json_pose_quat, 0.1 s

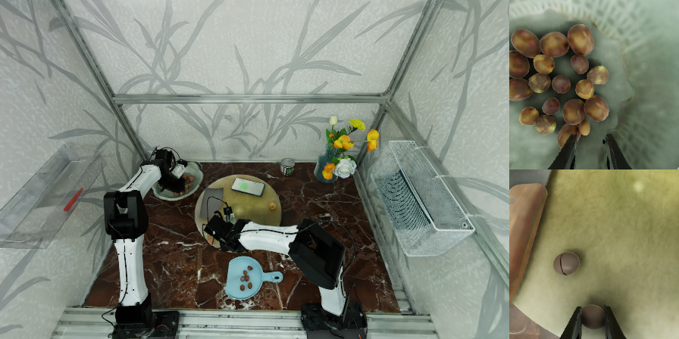R 263 24 69, 45 11 -89, 22 -98 0, 23. L 528 284 56, 30 -12 -95, -38 -93 0, 27. Camera -112 -62 888, 67 -1 -75, -3 -100 -2
{"right": {"position": [0.263, 0.024, 0.069], "rotation": [0.029, -0.965, -0.107, -0.238], "gripper": 0.023}, "left": {"position": [0.528, 0.284, 0.056], "rotation": [0.031, 0.968, -0.190, 0.159], "gripper": 0.027}}

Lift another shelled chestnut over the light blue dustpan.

{"right": {"position": [0.267, 0.026, 0.065], "rotation": [0.020, -0.963, -0.099, -0.249], "gripper": 0.018}, "left": {"position": [0.527, 0.284, 0.056], "gripper": 0.028}}
